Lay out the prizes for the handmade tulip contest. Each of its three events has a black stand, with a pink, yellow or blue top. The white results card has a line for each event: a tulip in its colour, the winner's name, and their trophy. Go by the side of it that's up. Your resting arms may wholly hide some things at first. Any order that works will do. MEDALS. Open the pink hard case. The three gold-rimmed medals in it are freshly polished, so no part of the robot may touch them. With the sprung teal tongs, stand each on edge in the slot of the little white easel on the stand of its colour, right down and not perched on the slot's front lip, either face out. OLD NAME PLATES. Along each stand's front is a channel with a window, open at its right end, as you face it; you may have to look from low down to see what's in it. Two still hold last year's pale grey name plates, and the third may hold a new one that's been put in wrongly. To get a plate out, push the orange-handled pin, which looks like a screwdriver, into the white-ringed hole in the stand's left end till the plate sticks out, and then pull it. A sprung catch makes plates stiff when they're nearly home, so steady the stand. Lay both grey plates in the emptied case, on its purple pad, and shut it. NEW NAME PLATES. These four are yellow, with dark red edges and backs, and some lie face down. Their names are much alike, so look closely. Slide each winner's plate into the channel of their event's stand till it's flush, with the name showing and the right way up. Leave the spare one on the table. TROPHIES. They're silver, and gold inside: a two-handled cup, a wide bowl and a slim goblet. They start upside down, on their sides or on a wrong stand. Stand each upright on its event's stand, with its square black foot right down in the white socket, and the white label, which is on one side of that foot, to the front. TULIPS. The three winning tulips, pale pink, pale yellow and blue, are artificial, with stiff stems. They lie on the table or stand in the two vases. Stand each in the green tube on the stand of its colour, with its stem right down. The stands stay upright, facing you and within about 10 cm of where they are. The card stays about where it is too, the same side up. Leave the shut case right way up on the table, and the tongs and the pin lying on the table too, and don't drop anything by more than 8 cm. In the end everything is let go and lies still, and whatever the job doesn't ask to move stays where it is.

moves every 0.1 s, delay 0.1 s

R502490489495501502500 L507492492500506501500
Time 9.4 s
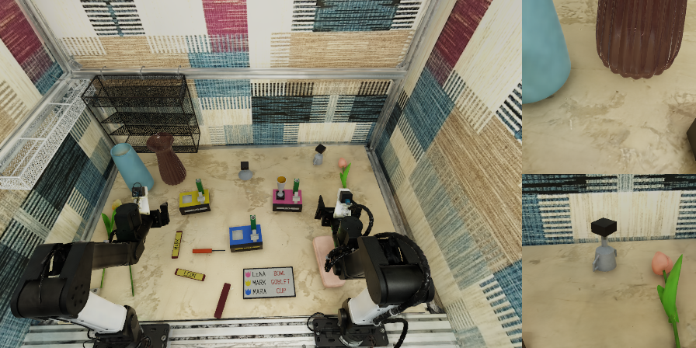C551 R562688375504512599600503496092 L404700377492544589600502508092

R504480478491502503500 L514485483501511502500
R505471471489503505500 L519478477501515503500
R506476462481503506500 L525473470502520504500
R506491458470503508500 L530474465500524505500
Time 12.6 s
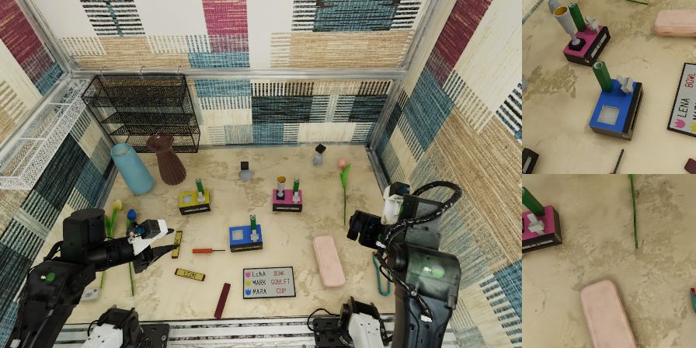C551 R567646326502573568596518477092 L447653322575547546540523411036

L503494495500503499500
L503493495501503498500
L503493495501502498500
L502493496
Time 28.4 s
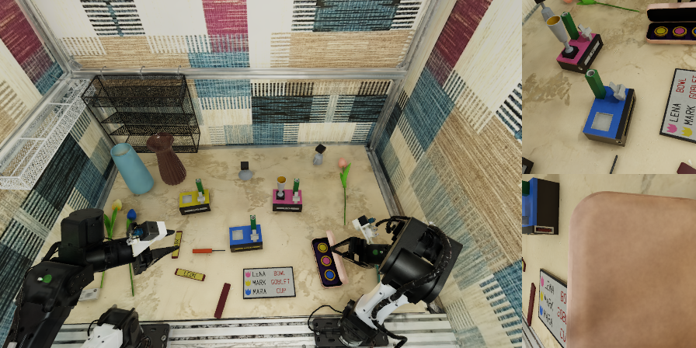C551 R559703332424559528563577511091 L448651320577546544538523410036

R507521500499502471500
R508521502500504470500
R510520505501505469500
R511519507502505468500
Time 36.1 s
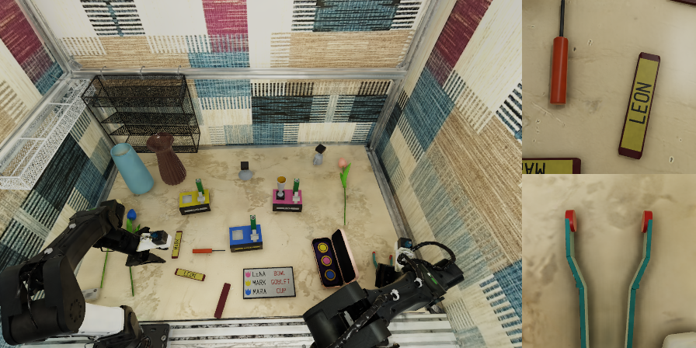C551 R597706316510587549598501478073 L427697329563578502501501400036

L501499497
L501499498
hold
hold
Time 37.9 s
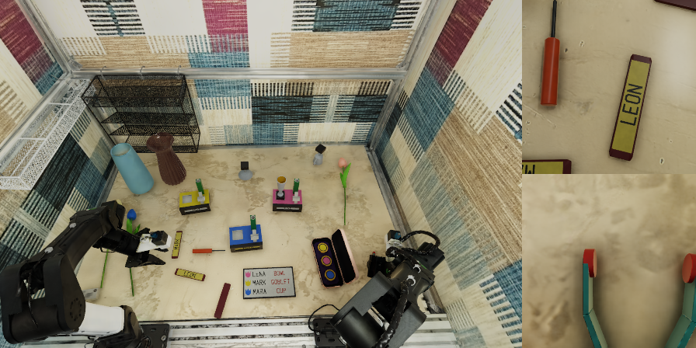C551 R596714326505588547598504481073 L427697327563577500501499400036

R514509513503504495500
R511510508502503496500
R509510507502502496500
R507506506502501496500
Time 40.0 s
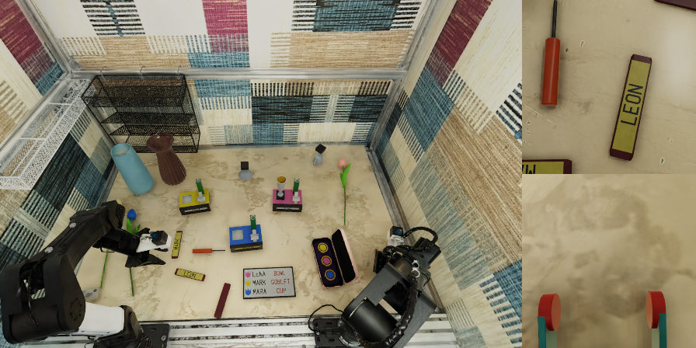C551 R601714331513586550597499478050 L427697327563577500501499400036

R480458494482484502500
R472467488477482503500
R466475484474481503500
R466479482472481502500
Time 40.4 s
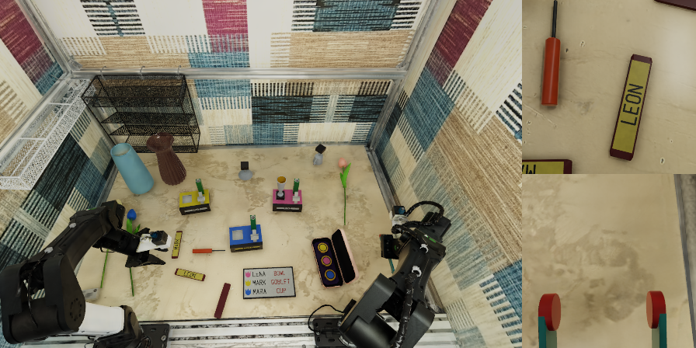C551 R600696336510589544599492493050 L427697327563577500501499400036

R467482482472481500500
R468484482473481498500
R469486482474481497500
R471487483474481495500
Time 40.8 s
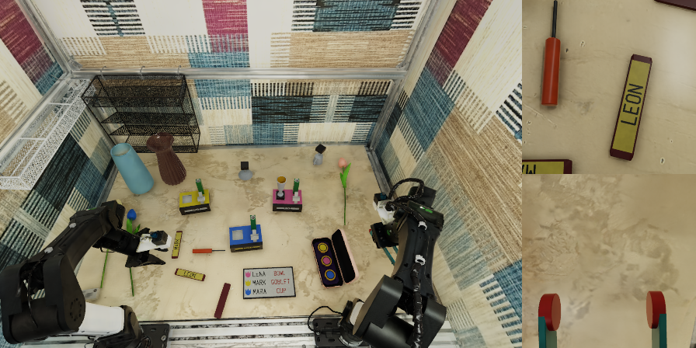C551 R589686337505597525598490520050 L427697327563577500501499400036

R473490484475481494500
R474491484476481493500
R475494484477481491500
R477495485477481490500
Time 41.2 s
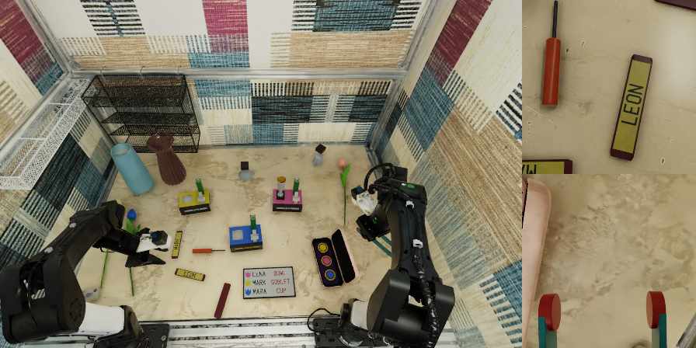C551 R581682339508599511591489540050 L427697327563577500501499400036

R478498487478481489500
R481499488479482488500
R482502488480482487500
R484503489481481487500
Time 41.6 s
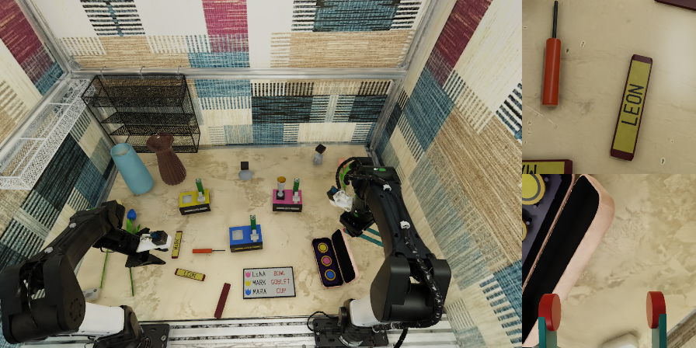C551 R571681340516599499578488562050 L427697327563577500501499400036

R486505490482481486500
R487507491483480485500
R489510491484479484500
R490512492484479484500
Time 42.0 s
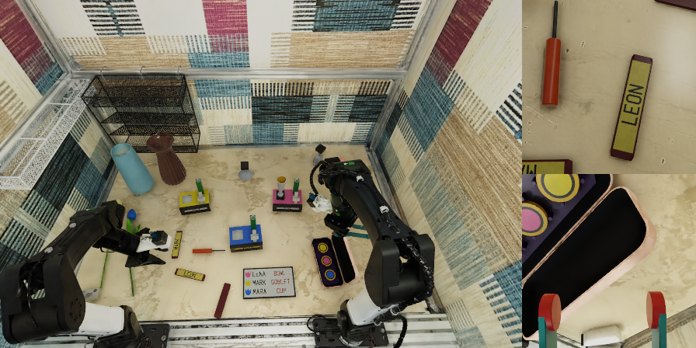C551 R563683342528596491561489579050 L427697327563577500501499400036

R493514493485478483500
R495517493485478483500
R497520493485477482500
R499525494486477482500
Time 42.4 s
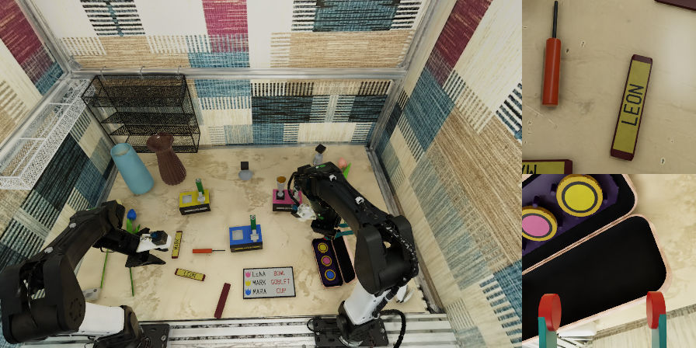C551 R556688343542590491541490591050 L427697327563577500501499400036

R502527494487478482500
R503526495488479483500
R507516495491485487500
R508514495492487488500
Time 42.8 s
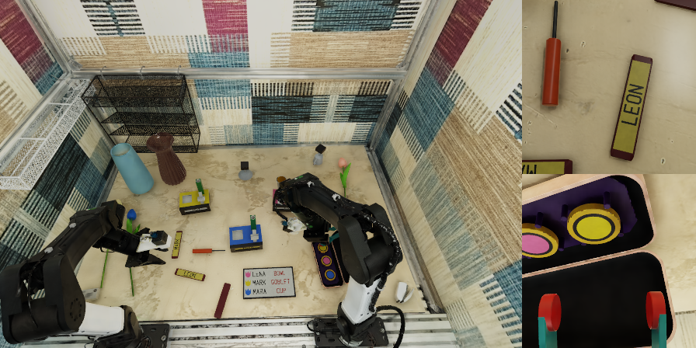C551 R553697343555584494520494598050 L427697327563577500501499400036

R509513495492488489500
R508513493492489489500
R508514492492491491500
R510511491493494492500
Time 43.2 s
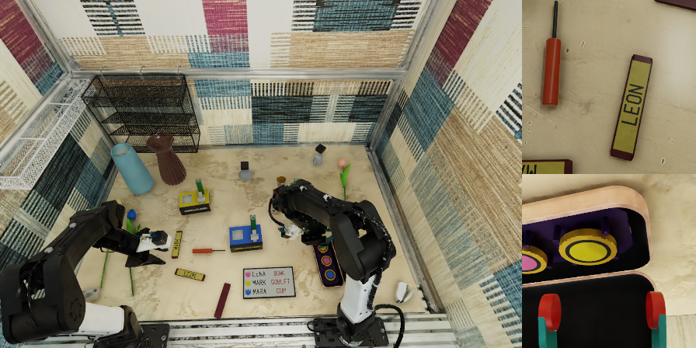C551 R552701344559581498511495599050 L427697327563577500501499400036

R510510491493496493500
R510510491493496493500
R510510490492496493500
R510510489492496493500
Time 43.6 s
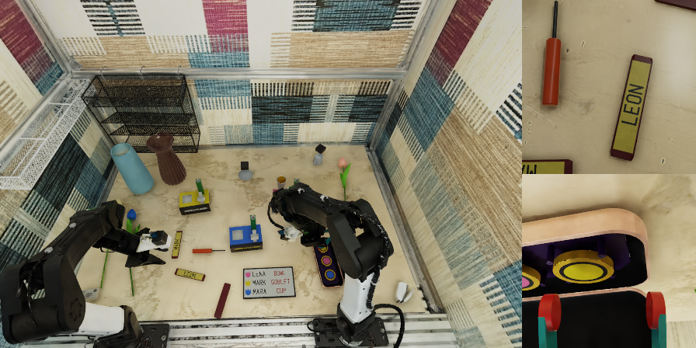C551 R552704345560580499508494599050 L427697327563577500501499400036

R510508489492497493500
R510505489492497493500
R511502489493497493500
R511501488493497493500
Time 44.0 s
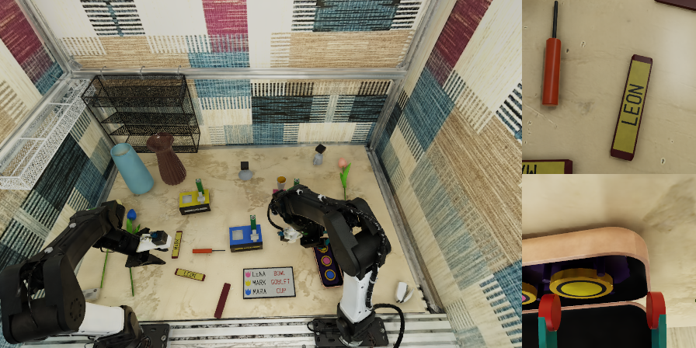C551 R552706345560580499508495600050 L427697327563577500501499400036

R511501488492497493500
R511500487492497493500
R510499489493498494500
R508498490494498495500
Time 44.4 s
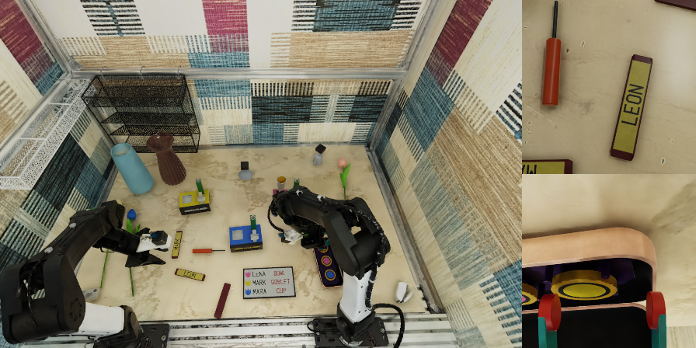C551 R553707344562579499507497600050 L427697327563577500501499400036

R505498493496499496500
R503499496497499498500
R501500498
hold
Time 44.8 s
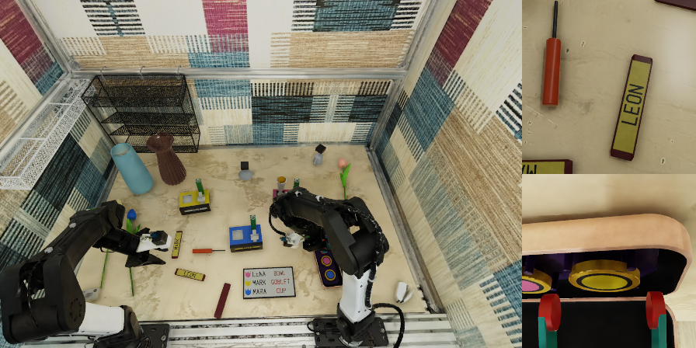C551 R555706342565576496505501600050 L427697327563577500501499400036

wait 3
R502502501500501500500
R504504501500502500500
R506506501499503499500
R505506501
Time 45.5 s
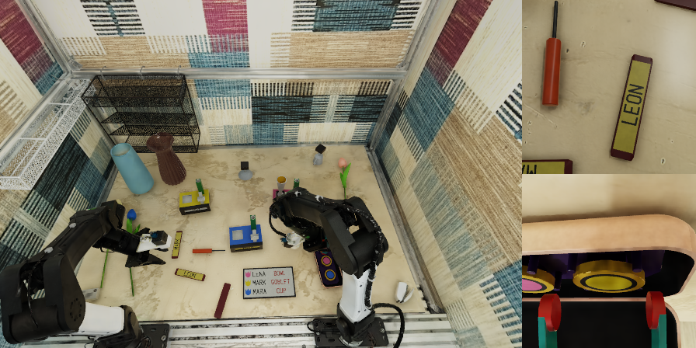C551 R555707342565576495505502600050 L427697327563577500501499400036

R504504502
R502502502
R501501503
R501501503
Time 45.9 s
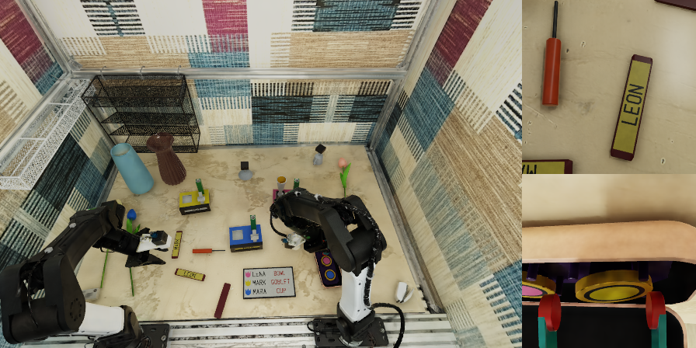C551 R556708342566575493506504600050 L427697327563577500501499400036

R501501503
R501501503
R500501503
R499501502
R499501502
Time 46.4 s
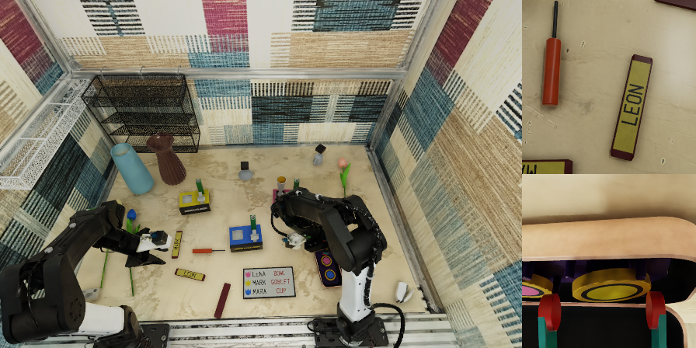C551 R556708342566575493507503600050 L427697327563577500501499400036

hold
hold
hold
hold
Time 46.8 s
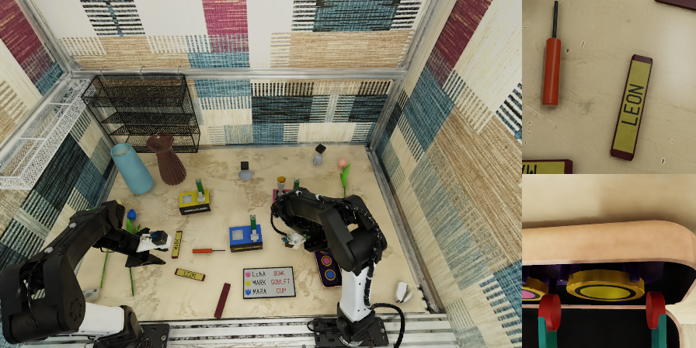C551 R556708342565575494507502600050 L427697327563577500501499400036

R500501500
R500503500
R500506500
R500508500500502500500
R500506499
R500504499
hold
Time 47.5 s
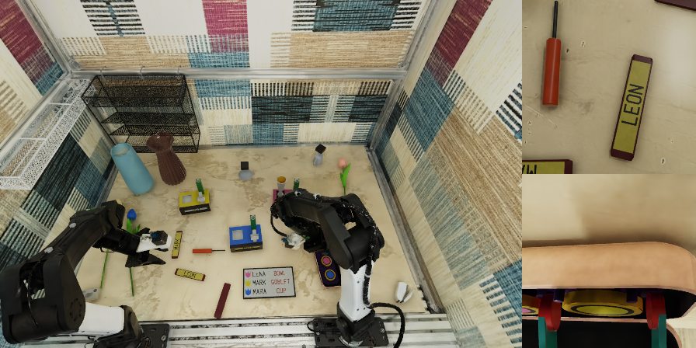C551 R556710343566575493507503600050 L427697327563577500501499400036

hold
hold
hold
R500500499500500500491
R500500499500500500491
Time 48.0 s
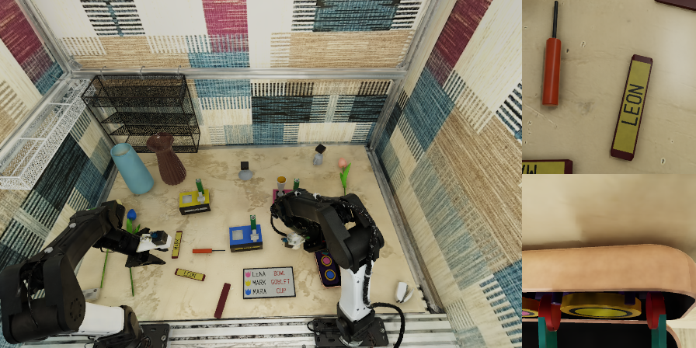C551 R556710343566575493508502600048 L427697327563577500501499400036

R500500499500500500495
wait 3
R499492499
R499484499
R493469499501501502500
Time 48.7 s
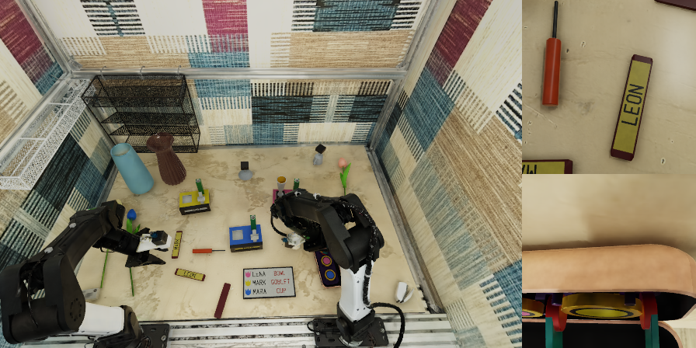C551 R556710342566575493508502600044 L427697327563577500501499400036

R487454499502502503500
R479453503507506509500
R474461502510510513500
R470470501511513516500
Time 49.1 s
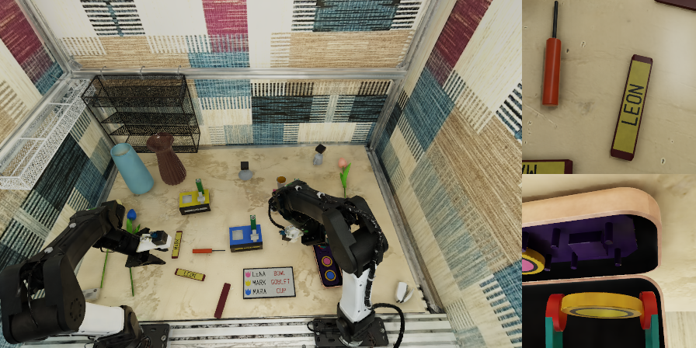C551 R553701344562578495512497599044 L427697327563577500501499400036

R465474503511515517500
R458474507512515518500
R453473508513515518500
R463478505510512515500
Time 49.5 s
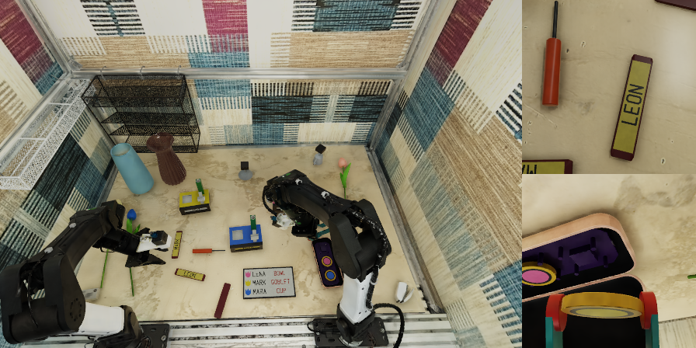C551 R541694348548588498528487595044 L427697327563577500501499400036

R463480504509511514500
R461480505508512514500
R460480508509511513500
R456482510509511513500
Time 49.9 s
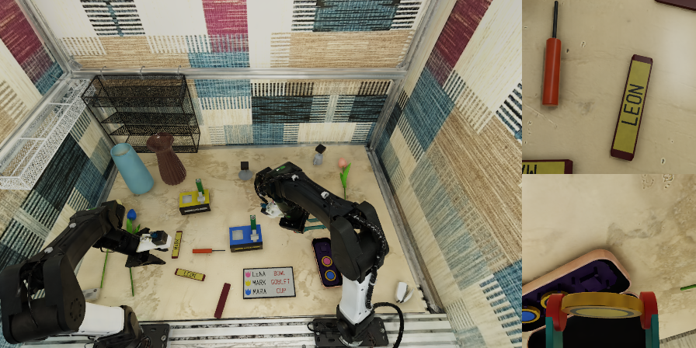C551 R531688351536593504539481590044 L427697327563577500501499400036

R456485509507511513500
R456486509507511513500
R454485510508511514500
R453484510509512514500
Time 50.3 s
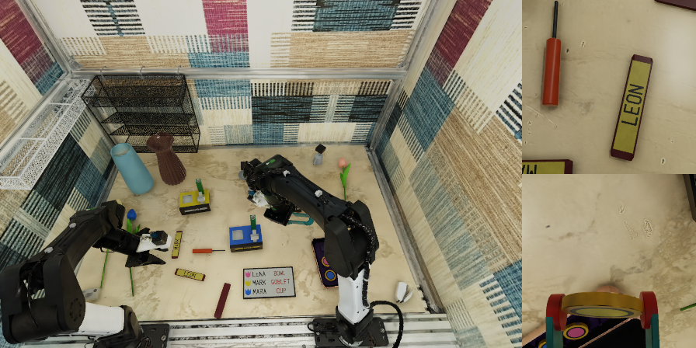C551 R520685354528596508549479585044 L427697327563577500501499400036

R451484512509512514500
R449485513509512514500
R450486513509512514500
R450486513509511514500
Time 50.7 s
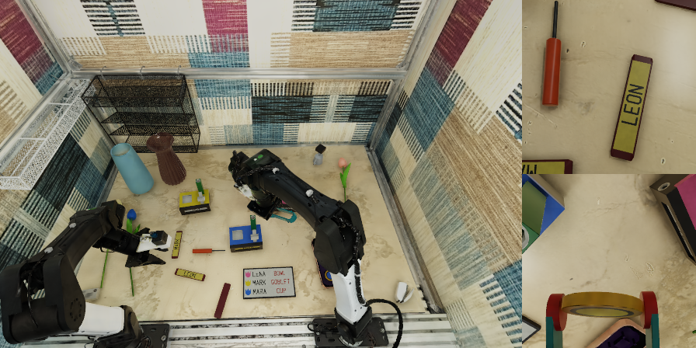C551 R507681358518597515560477577044 L427697327563577500501499400036

R450486513510511515500
R449487514511512515500
R449488514511512515500
R448489516511512516500
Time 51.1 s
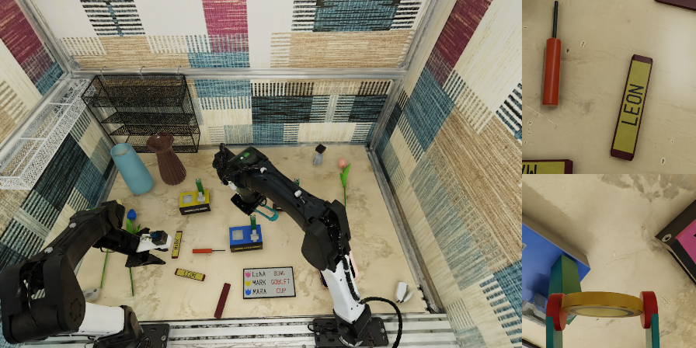C551 R494678361510597522570477568044 L427697327563577500501499400036

R447489518512512516500
R449489519512511516500
R448490520514512517500
R447491520515513517500
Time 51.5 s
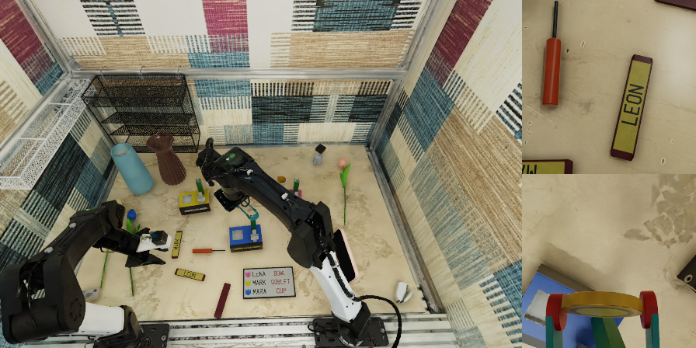C551 R481678365502596529579481559044 L427697327563577500501499400036

R452491519514512516500
R450493521515512517500
R450495521516513518500
R457494520515512517500
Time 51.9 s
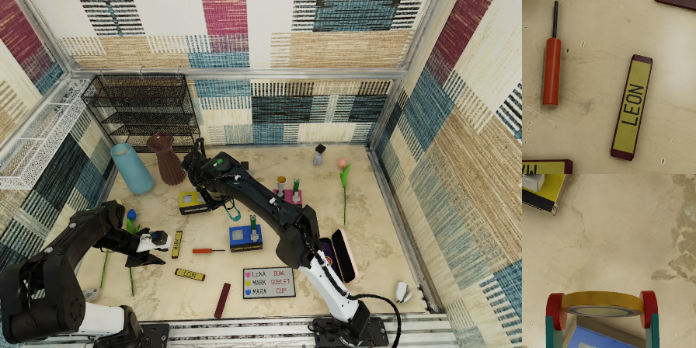C551 R469679369496593538586484548044 L427697327563577500501499400036

R453497520516513519500
R451499522518514521500
R450507523520516523500
R452514521519516522500
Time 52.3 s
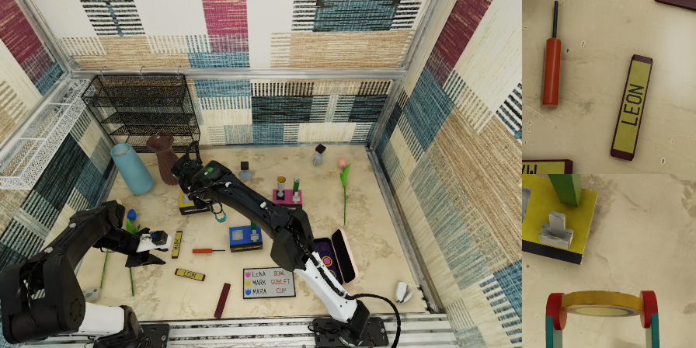C551 R459682372490587548593490536044 L427697327563577500501499400036

R461504519516512520500
R466493520517511520500
R471492519516510519500
R476496518514509516500
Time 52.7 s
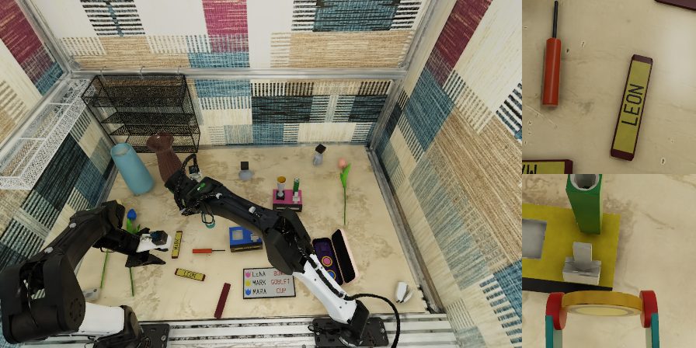C551 R452692374488581557597497525044 L427697327563577500501499400036

R478492516512506515500
R478487517512505514500
R482486514510503511500
R484487513509503509500
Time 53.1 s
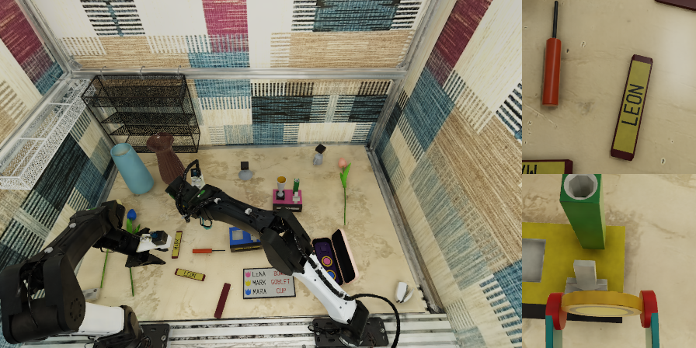C551 R449695377486577562598502520044 L427697327563577500501499400036

R486491512507502508500
R488495512507502507500
R489498513506501506500
R490500514506501505500
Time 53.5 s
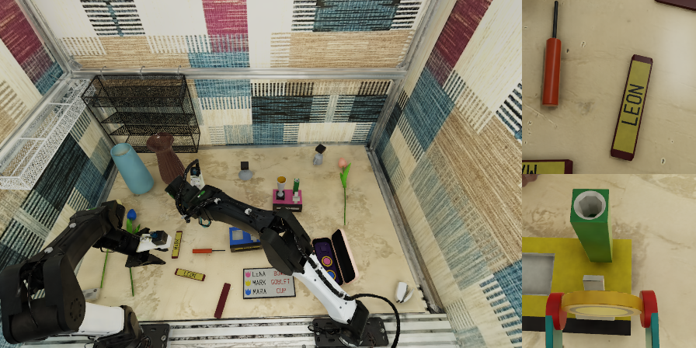C551 R448695378484575564598504519044 L427697327563577500501499400036

R489498513506501505500
R489496511505501505500
R490494510505501505500
R490491510505501505500
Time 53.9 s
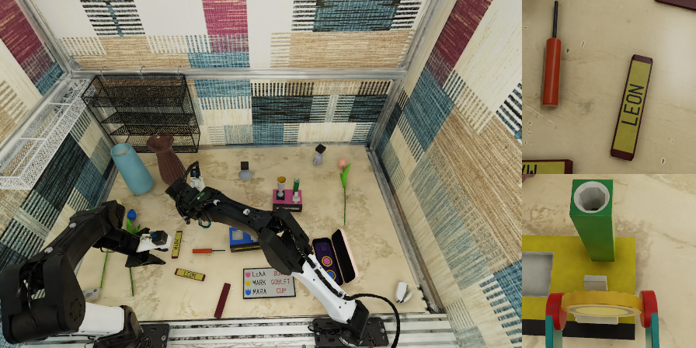C551 R448697378484575564598504519044 L427697327563577500501499400036

R490489510506501505500
R490489510506501505500
R491489510505501505500
R493489508504501504500
